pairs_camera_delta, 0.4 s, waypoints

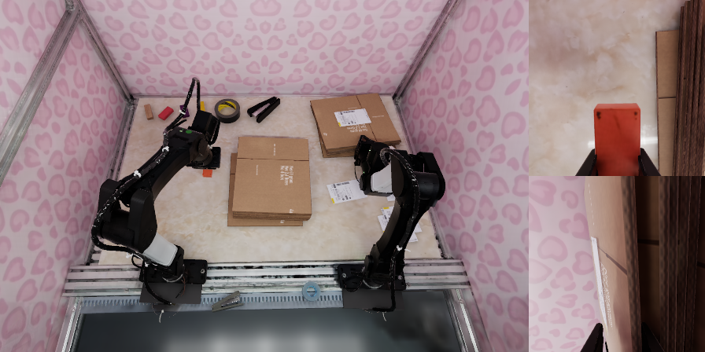R 370 -133 1088, 6 -68 73, -4 73 68, 28. L -185 -43 951, -1 17 98, 100 4 0, 29. Camera 941, 1 -48 -88

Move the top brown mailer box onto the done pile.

R: position x=-4 y=+21 z=+2 rotation rx=-20.2 ry=-1.2 rz=+0.4 grip=+1 | L: position x=+0 y=+0 z=+0 rotation rx=-0.1 ry=+0.0 rz=+0.0 grip=-16
